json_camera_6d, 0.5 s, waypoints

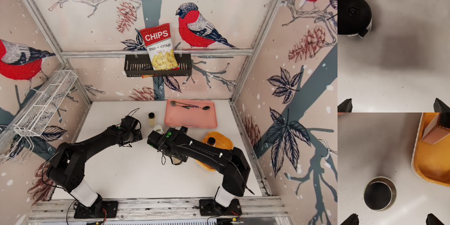R 57 195 775, 30 27 92, 87 31 -38, 70. L -225 158 926, -4 24 97, 95 -30 12, 86. Camera 883, -1 -65 -76
{"right": {"position": [0.057, 0.195, 0.775], "rotation": [0.385, -0.912, 0.139, 0.872, 0.310, -0.378], "gripper": 0.070}, "left": {"position": [-0.225, 0.158, 0.926], "rotation": [-0.319, -0.923, 0.215, 0.947, -0.300, 0.116], "gripper": 0.086}}

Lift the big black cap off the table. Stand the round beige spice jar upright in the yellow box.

{"right": {"position": [0.055, 0.195, 0.778], "rotation": [0.371, -0.919, 0.130, 0.879, 0.302, -0.369], "gripper": 0.071}, "left": {"position": [-0.306, 0.098, 0.978], "rotation": [-0.489, -0.688, 0.536, 0.872, -0.383, 0.303], "gripper": 0.087}}
